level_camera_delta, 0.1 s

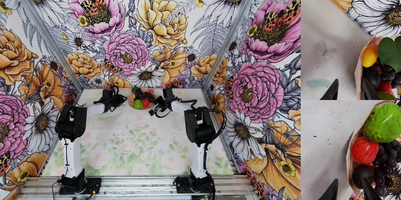R 35 718 560, -54 69 47, -53 -72 45, 40. L -206 735 623, 47 56 68, 69 -72 11, 39. Camera 797, 0 76 64, 100 0 0

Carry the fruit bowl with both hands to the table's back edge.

R519473472497498501501 L474455489502501500501
